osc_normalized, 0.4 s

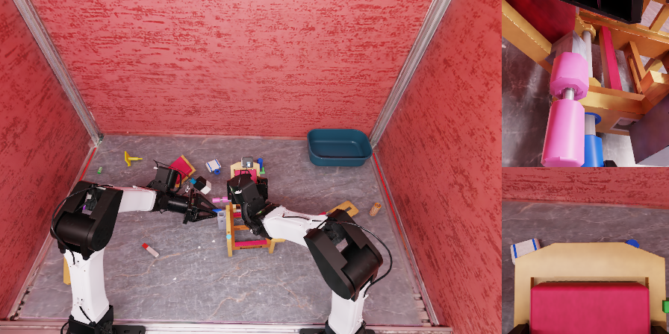R 434 -52 128, 90 9 -42, 10 -99 0, 69. L 357 51 54, -2 -93 -36, -95 -9 29, 18. Camera -117 -55 872, 63 -1 -78, 1 -100 2

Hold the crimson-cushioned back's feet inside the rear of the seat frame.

[-0.011, 0.006, 0.002, -0.030, -0.009, -0.042, -0.33, -0.007, -0.006, -0.006, -0.074, -0.023, 0.053, 0.70]
